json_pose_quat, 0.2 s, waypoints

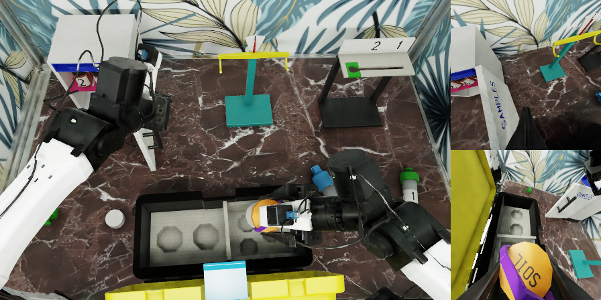R 177 -82 220, 14 81 -57, 96 3 27, 60. L 411 132 257, 72 -21 -66, -28 -96 1, 0. Camera -3 -2 843, 45 0 -89, -1 -100 0
{"right": {"position": [0.177, -0.082, 0.220], "rotation": [0.236, -0.571, -0.677, -0.401], "gripper": 0.060}, "left": {"position": [0.411, 0.132, 0.257], "rotation": [0.060, 0.902, -0.125, 0.408], "gripper": 0.000}}

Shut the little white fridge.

{"right": {"position": [0.167, -0.071, 0.171], "rotation": [0.236, -0.554, -0.710, -0.366], "gripper": 0.050}, "left": {"position": [0.413, 0.139, 0.230], "rotation": [0.048, 0.919, -0.116, 0.373]}}
